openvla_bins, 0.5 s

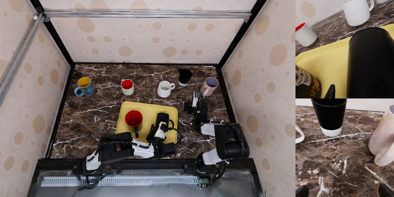R 294 20 1047, 5 -54 84, 100 -1 -7, 93. L 44 170 984, -4 -67 74, 91 29 31, 27. Camera 997, 2 -48 -87

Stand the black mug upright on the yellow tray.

128 128 128 128 128 128 255 128 128 128 128 128 128 71
